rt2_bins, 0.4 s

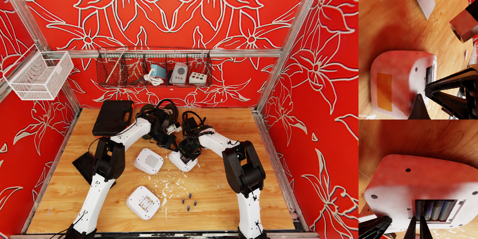R 375 -65 54, 8 37 -92, -66 -68 -33, 4. L 407 -34 66, -22 -68 -70, -49 -55 68, 0. Camera -110 -45 873, 67 0 -75, 0 -100 0

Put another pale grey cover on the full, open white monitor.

0 140 113 142 106 106 162 84 128 128 128 128 128 129 255
